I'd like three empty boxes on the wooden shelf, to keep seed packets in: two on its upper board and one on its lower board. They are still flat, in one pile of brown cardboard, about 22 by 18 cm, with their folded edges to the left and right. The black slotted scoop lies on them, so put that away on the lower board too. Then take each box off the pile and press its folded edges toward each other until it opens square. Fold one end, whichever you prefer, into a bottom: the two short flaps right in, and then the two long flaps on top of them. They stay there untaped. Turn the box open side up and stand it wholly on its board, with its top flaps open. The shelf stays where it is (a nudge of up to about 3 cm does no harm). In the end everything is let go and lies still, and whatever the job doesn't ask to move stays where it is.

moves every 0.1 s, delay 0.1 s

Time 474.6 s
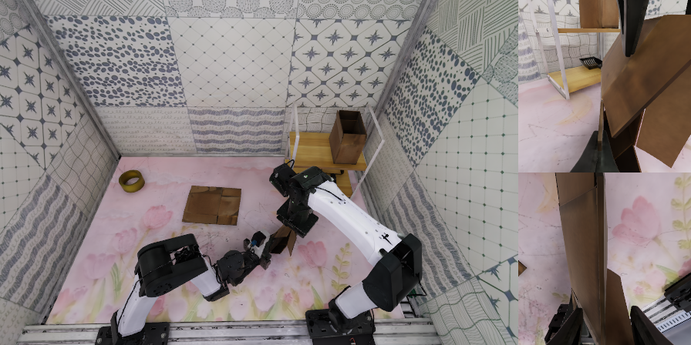C550 R533675344503600507575502434043 L520692349570502571571502430002

R508503499500500496500 L498499501
R508503499500500496500
R508503499500500496500
R508502499500500496500
R507501500500500497500
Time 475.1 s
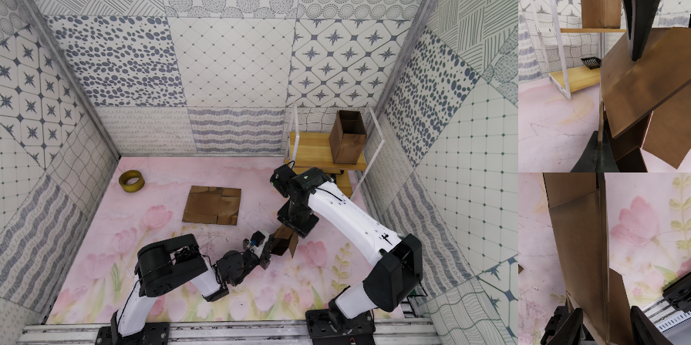C550 R534676344504600506575501434043 L520692349569502572572501431002

R505500500
R504500499
R503500499
R502500499
hold
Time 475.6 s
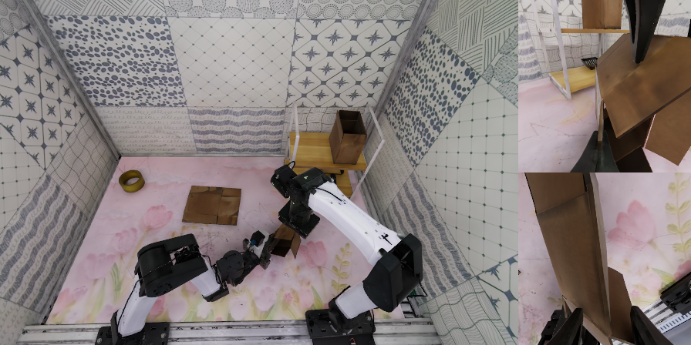C550 R535676344506600507575500434043 L520692349569501572572501431002

hold
hold
hold
hold
R497501508501500500518
R495502516502499500518
